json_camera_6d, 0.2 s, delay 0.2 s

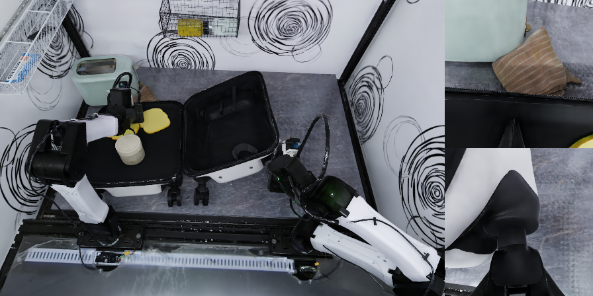R 163 71 782, -15 -21 97, 98 7 17, 43. L -345 -141 1010, -14 -29 95, 99 -12 10, 0. Camera 894, 2 -51 -86
{"right": {"position": [0.163, 0.071, 0.782], "rotation": [0.106, -0.975, -0.194, 0.982, 0.072, 0.172], "gripper": 0.043}, "left": {"position": [-0.345, -0.141, 1.010], "rotation": [-0.086, -0.949, -0.305, 0.987, -0.123, 0.105], "gripper": 0.000}}

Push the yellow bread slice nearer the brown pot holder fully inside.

{"right": {"position": [0.183, 0.070, 0.794], "rotation": [0.050, -0.983, -0.175, 0.979, 0.014, 0.202], "gripper": 0.036}, "left": {"position": [-0.329, -0.142, 1.012], "rotation": [-0.076, -0.950, -0.303, 0.991, -0.106, 0.084], "gripper": 0.000}}
